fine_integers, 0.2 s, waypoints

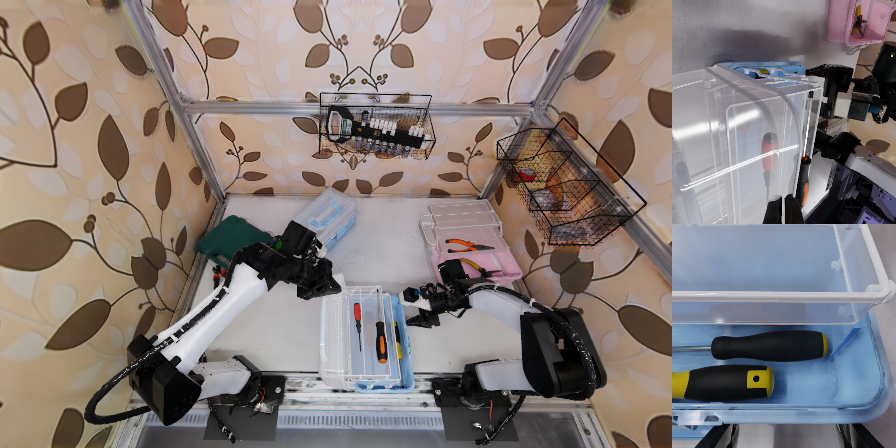R 199 -144 60, -1 76 -64, 100 0 -1, 55. L 195 64 228, 4 -69 -72, 9 -72 69, 0. Camera -130 60 882, 64 1 -77, 1 -100 0
19884,-14364,5977,-17033,-16958,-7779,5529,19502,6392,22759,23751,1226,89,0

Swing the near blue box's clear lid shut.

19887,-14354,5986,-17028,-16963,-7780,5542,20718,5078,22682,23968,1611,357,0
